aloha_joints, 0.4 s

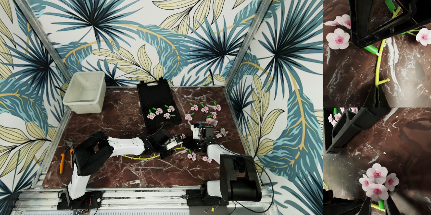R joints -3 79 25 -2 -36 18, 281 -217 33, 45 56 -69, -1 -77 -63, 20. L joints -59 120 73 -4 7 10, 243 -148 14, 19 -60 -78, -95 -31 1, 5. Camera -99 -74 880, 60 -2 -80, -2 -100 1
[-1.038, 2.101, 1.272, -0.073, 0.127, 0.178, 0.05, -0.049, 1.383, 0.431, -0.041, -0.620, 0.319, 0.21]

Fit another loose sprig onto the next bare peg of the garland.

[-1.041, 2.133, 1.324, -0.053, 0.137, 0.182, 0.00, -0.153, 1.271, 0.476, -0.303, -0.663, 0.186, 0.21]
